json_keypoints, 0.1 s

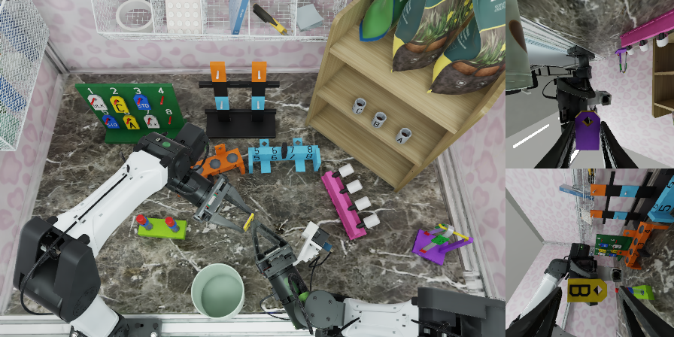R 192 -14 216, 87 48 11, 12 0 -99, 77. L 209 12 215, -46 -83 -32, 85 -52 10, 31. Camera 21 -1 896, 40 -1 -91, 0 -100 1
{"right": {"points": [87.3, -71.7, 203.4, 185.6, -13.6, 264.6, 197.5, -13.6, 167.9]}, "left": {"points": [264.7, 111.4, 254.0, 230.9, -0.9, 218.0, 187.2, 25.6, 212.8]}}

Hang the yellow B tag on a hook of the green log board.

{"right": {"points": [89.5, -68.1, 205.5, 187.9, -11.0, 267.0, 199.8, -9.9, 171.3]}, "left": {"points": [264.8, 111.4, 253.8, 228.7, 0.5, 217.4, 189.7, 24.3, 212.8]}}
